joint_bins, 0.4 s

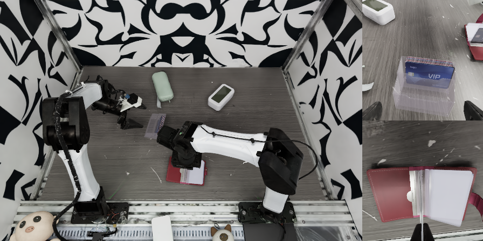R joints 61 107 79 -64 1 69, 161 -10 77, 0 -2 -100, -14 -99 2, 1. L joints 5 120 85 -63 58 101, 367 177 98, -5 -86 -51, -100 5 1, 90. Camera -93 18 839, 51 -1 -86, 0 -100 1

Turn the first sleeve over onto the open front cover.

128 129 135 125 128 128 0 128 128 128 128 128 128 255
